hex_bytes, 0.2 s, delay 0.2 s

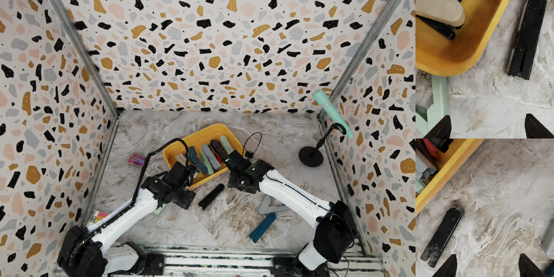R 127 844 367, -3 95 31, 97 10 -23, 58. L -98 855 323, 21 94 29, 85 -3 -53, 66. Camera 986, 0 82 57, 100 1 0

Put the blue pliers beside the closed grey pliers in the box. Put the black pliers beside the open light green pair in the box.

6F0A2489272B8199D85057B486090A7D982587749A
